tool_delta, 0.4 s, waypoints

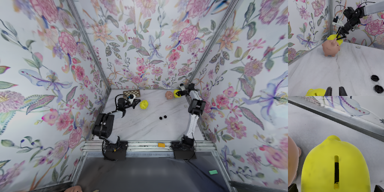R 475 795 736, -28 72 63, 92 1 40, 93. L -46 653 495, 89 2 45, 45 -2 -89, 10. Camera 885, 0 76 65, 100 0 0

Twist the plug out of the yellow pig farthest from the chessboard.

R500500500500501500446 L500500500500501500499
